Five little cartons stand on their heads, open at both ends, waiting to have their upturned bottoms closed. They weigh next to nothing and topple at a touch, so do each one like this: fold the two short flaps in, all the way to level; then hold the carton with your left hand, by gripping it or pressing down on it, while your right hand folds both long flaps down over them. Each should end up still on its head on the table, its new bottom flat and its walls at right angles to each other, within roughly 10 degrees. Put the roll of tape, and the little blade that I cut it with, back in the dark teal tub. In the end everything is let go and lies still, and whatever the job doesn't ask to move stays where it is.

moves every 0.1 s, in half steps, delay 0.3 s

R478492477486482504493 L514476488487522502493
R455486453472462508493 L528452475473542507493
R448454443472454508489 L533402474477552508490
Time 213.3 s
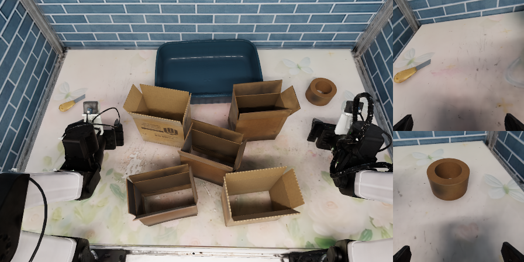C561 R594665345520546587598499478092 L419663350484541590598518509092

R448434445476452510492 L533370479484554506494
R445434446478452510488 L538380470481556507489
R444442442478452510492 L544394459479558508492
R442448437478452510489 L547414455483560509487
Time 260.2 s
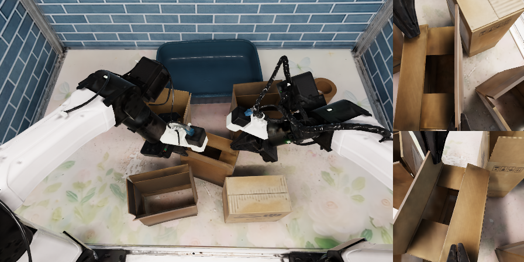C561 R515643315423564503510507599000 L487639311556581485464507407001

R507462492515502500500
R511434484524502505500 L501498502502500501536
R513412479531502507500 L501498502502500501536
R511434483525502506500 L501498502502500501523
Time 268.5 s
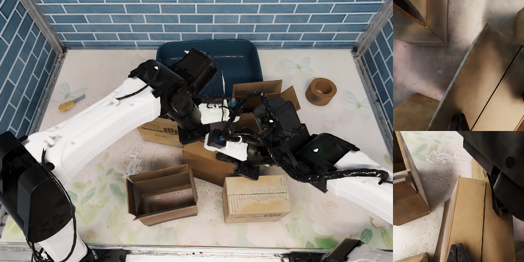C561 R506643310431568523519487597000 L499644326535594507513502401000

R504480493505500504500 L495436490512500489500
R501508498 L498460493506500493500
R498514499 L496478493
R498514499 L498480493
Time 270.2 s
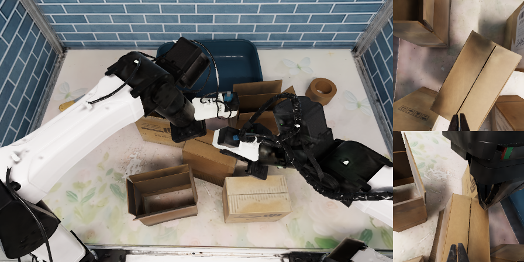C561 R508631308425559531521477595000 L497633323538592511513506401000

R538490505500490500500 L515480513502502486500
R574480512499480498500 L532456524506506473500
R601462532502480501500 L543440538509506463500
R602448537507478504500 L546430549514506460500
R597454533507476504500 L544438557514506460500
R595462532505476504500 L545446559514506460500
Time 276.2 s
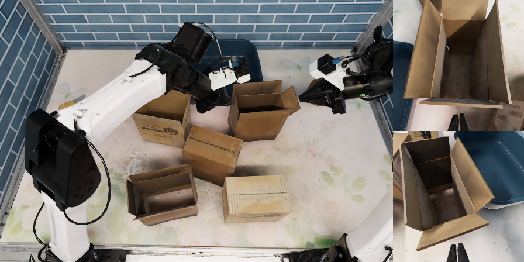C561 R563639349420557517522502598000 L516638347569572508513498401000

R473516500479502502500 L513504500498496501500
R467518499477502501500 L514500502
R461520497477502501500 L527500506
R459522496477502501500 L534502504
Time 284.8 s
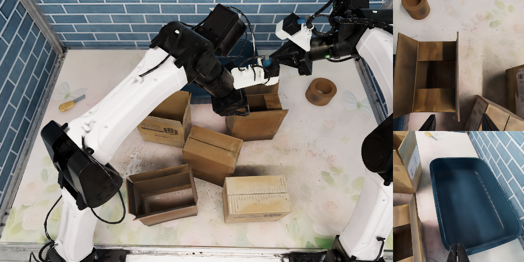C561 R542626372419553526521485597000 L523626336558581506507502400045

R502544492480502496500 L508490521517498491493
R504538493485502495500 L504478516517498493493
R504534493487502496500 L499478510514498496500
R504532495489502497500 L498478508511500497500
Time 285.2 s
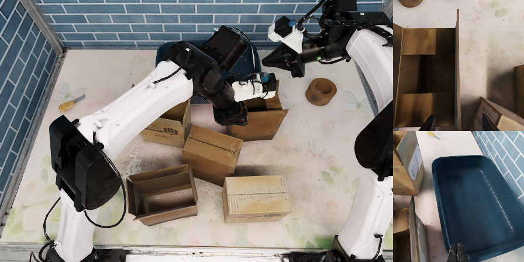C561 R539630372419554522521491597000 L524638337556583505507501400044

R506532495487502496500 L496478505511500499500
R504536495487502496500 L495482503509500498500
R504536493487502496500 L494488500508498500500
R506530495489502495500 L494490500508498500500
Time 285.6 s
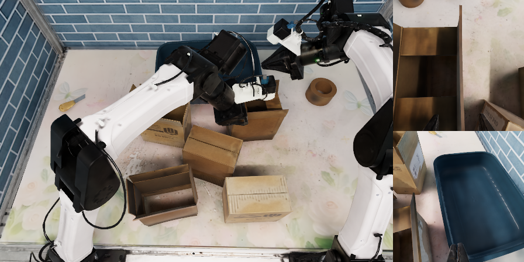C561 R539632372419555520521495598000 L525640337556582505507502400039

R506528493489502495500 L495480503509498498500
R506526495491502495500 L496468505511498497500
R506524495491502495500 L498464506511498497500
R505522497493502496500 L496464505511498497500
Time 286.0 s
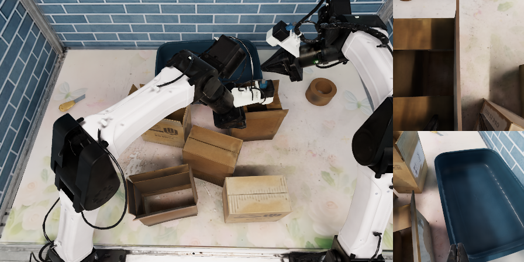C561 R539634372419555519521498598000 L524644337555584504507500400039

R505522497493502496500 L496464505511498497500
R505522497493502496500 L496464505511498497500
R505522497493500496500 L499468504509500497500
R503518497495500496500 L499478502507500498500
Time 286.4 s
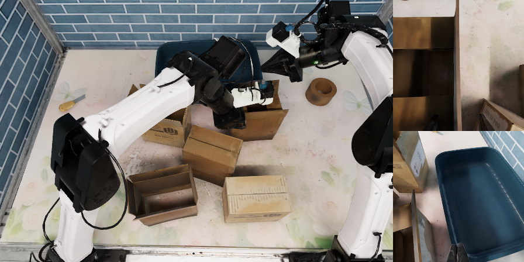C561 R539634371419556518521499598000 L524644337555584504507500400039

R501510496 L501494502
hold
R501496498
R501496498
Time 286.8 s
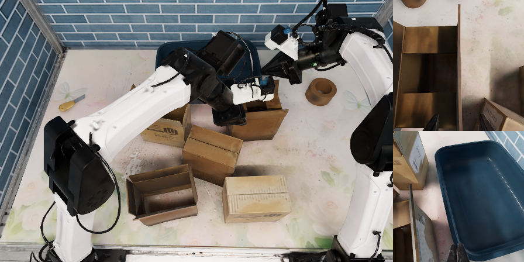C561 R540638371420558517522502598000 L524639337556582508507505400039

R501496498
R499496498
R499496498
R501496498
R500492500
R500492500
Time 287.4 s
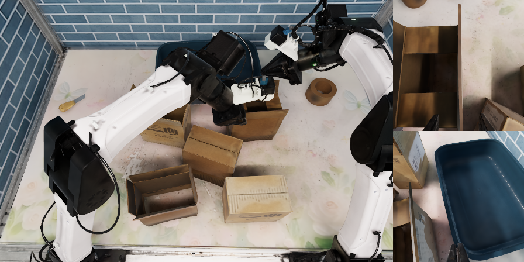C561 R540638371420558517522502598000 L524639337556583508507505400039

R499492502
R499492502
R500492500
R500492500
R500492500
R499492502
R500492500
R500492500
R500494500 L500504500498500499461
R500494500 L499504502498500499461
R499492504 L500504500498500499484
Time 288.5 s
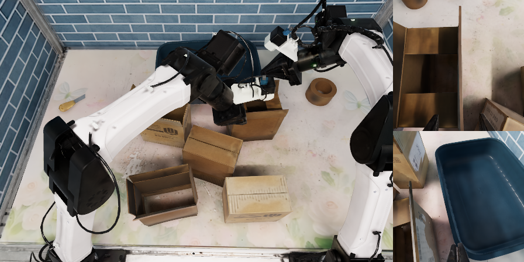C561 R540638371420558516522502598000 L524639337556582509507505400039

R500492506504500501500
R502494486506500502500
R503496463506500502500
R506498439
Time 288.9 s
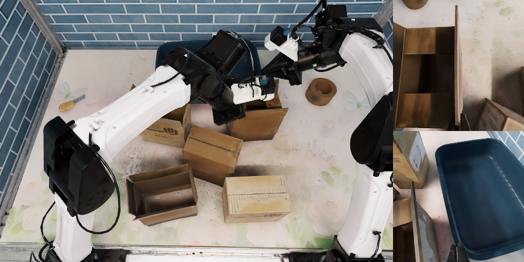C561 R540638371420558517522502598000 L524639337556582509507506400001

R508498431506500502500
R510510432
R508522431
R507536456501500502500
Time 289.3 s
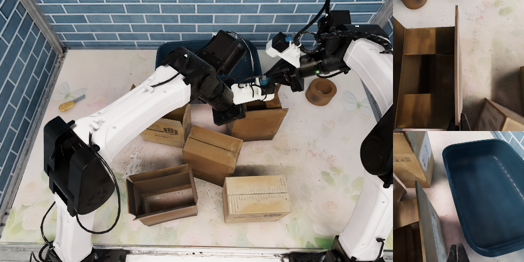C561 R540637361420558517521500598000 L524639337556582508507505400001

R508546479499502502500
R508554500493502502500
R510562503487502502500
R509550505487502502500
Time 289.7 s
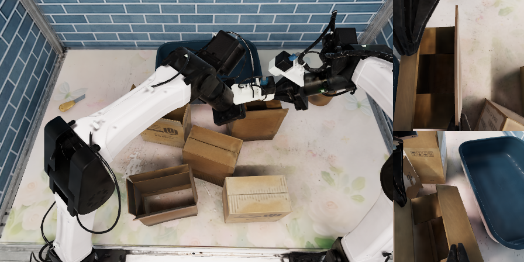C561 R540639351421558516520500598000 L524639337556582508507505400001

R509550505487502502500
R504514501495502503500
R502478499506502502500
R501474496508502502500
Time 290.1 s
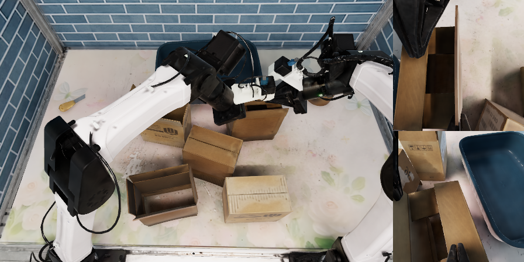C561 R540642351421559516521501598000 L524639337556582508507505400001

R502450486512500502500 L498502499499500502536
R502438473514498502500 L498502499499500502536
R501456475508498502500 L498502499499500502523
R521466471496498505500
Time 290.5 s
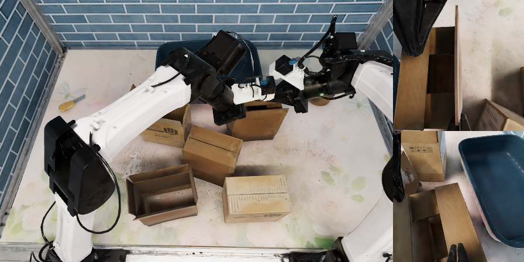C561 R540638351421558519521496598000 L524639337557582508507505400013

R541478468483498507500
R548482473479502508500
R540484478481504509500
R513502462478502510500 L487482488
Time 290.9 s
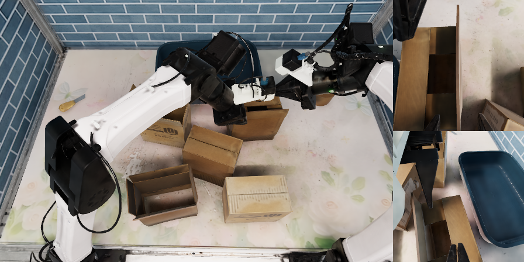C561 R543629347421557521520491598000 L524639337556582508507505400036

R500510452478502510500 L476466476499500504500
R489510440481500509500 L476436476495500503500
R488504436483502509500 L479404479495500503500
R486500442485502508500 L487384488496498499500
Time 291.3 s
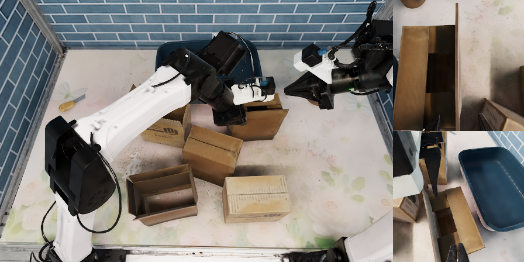C561 R548626344420557521523496597000 L524640337556583507507504400036

R487504452485502508500 L494426505494496492500
R486508462483502509500 L492488514486492492500
R485510466481502509500 L495520532482488490500
R483510466481502509500 L502514551486484483500
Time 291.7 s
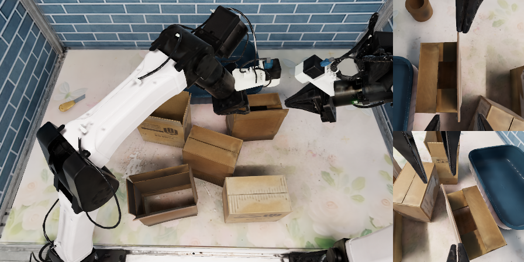C561 R547625334420557519523499597000 L524621336560580510507507400036

R479510473479502508500 L506508571490480478500
R477512480477502508500 L506502583492478472500
R476516489474502509500 L504504593492478472500
R474532496470502510500 L513520575488476476484
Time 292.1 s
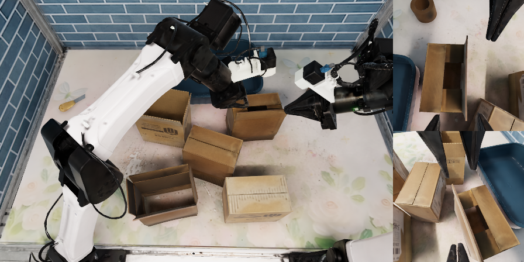C561 R546626330419557517524504597000 L523624342562578507513499401036

R470546502466502509500 L526528552488476478484
R475554505466500509500 L535534521488482484470
R484554506469500507500 L536532506489486486479
R492546506475502507500 L535518502493492489494
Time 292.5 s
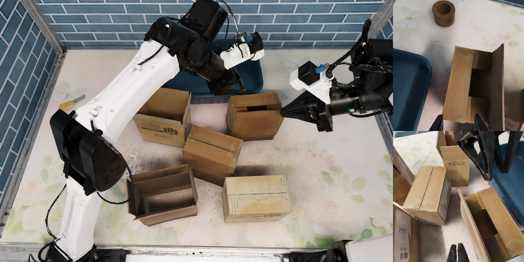C561 R543626329419556514524509597000 L522629353568573510524492403025

R493536504479502506500 L529516500495494490500
R493530502484500506500 L523508501498496493500
R493534504484500506500 L515516500497496497500
R494536505482500505500 L508516500
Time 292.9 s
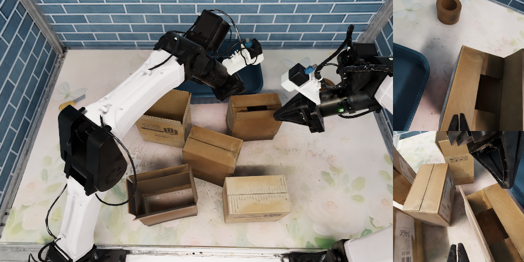C561 R541631330418557509523519595000 L527636354570571510530484406000

R494536505482500505500 L506522500498500501500
R494536507482500505500 L502526499
R494534507484500506500 L502524499497502503500
R494530505484500506500 L501522496
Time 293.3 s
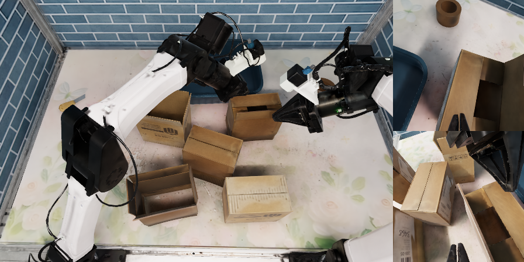C561 R541633330418557507523521595000 L528638354570571510531482407000

R494524505486500506500 L503518497
R493520502488500505500 L503512497
R493518502488500505500 L502508499
R493516502490500505500 L503508497
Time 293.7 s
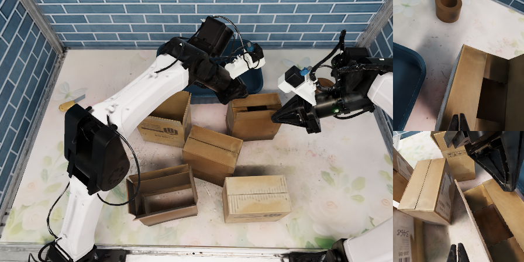C561 R541635331418557506523524594000 L528640354569572509532481407000

R493516502490500505500 L503508497
R495514503490500505500 L502508499
R498508501493500504500 L502506499
L502504499
